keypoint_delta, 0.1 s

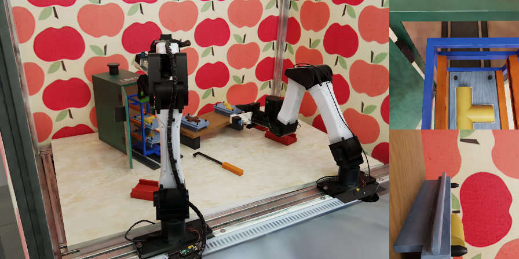R 185 530 1439, -68 -1 73, 1 -100 -1, 33. L -168 383 1192, -50 71 50, 71 0 71, 46. Camera 632, 0 40 92, 100 0 0

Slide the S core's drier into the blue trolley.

R499500501500506499500497499 L502499497491501489513502511
